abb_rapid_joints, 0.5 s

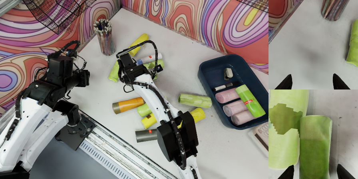R joints 60 149 131 -56 25 89, 342 144 31, 49 1 -87, -46 -84 -27, 66. L joints 14 26 23 -45 -11 -11, 179 378 114, 60 33 -73, 49 -87 1, 60. Camera 42 -5 699, 32 22 -92, 55 -84 -1
T_ROB_R: MoveAbsJ [60.2,149.0,130.8,-55.7,25.4,88.9], vmax, fine, tool0;
T_ROB_R: g_MoveTo 66.0;
T_ROB_L: MoveAbsJ [13.7,25.8,23.0,-45.1,-11.1,-11.3], vmax, fine, tool0;
T_ROB_L: g_MoveTo 59.7;

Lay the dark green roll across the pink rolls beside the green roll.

T_ROB_R: MoveAbsJ [60.2,148.5,129.2,-54.5,24.3,87.9], vmax, fine, tool0;
T_ROB_R: g_MoveTo 66.5;
T_ROB_L: g_MoveTo 60.6;
